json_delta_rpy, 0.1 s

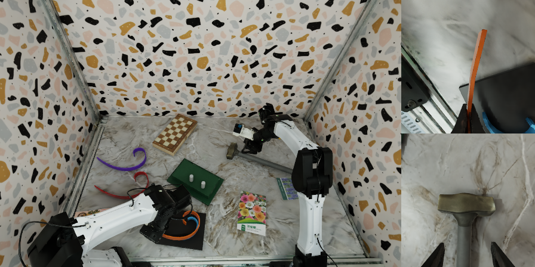R 491 -172 80, 19 43 -88, 94 -34 4, 56. L 121 195 75, 2 19 -98, 88 -47 -7, 3. Camera -125 75 882, 65 -4 -76, -1 -100 4

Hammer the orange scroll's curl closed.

{"left": {"position": {"x": -0.2, "y": 0.0, "z": -0.3}, "grip": 0.00}}
